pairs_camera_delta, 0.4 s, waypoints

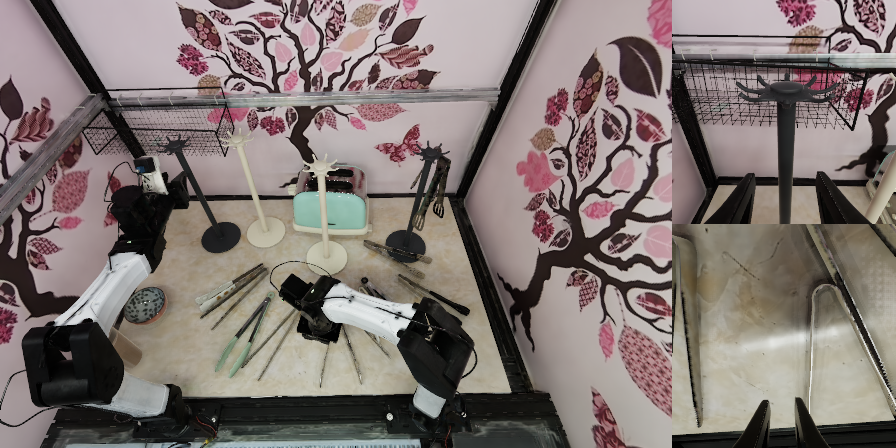R -45 295 807, -7 62 78, 97 23 -9, 20. L -422 -124 796, -1 -76 65, 100 -2 0, 45. Camera 883, -2 -64 -77

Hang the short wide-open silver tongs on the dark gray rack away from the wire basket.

R: position x=+17 y=+17 z=+4 rotation rx=-1.7 ry=+4.6 rz=-3.3 grip=+1 | L: position x=+0 y=+0 z=+0 rotation rx=-0.1 ry=+0.0 rz=+0.0 grip=+1
